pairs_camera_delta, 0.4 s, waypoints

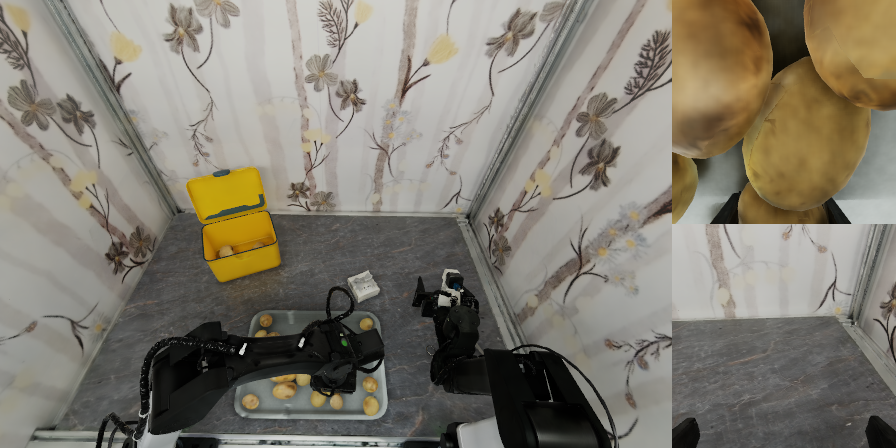R 277 161 771, 11 -62 78, 99 8 -8, 95. L -7 393 704, -2 69 72, 100 7 -3, 45. Camera 803, 1 -68 -73

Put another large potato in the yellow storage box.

R: position x=+0 y=+0 z=+0 | L: position x=-14 y=-70 z=-50 rotation rx=+3.2 ry=+0.5 rz=-0.2 grip=-5
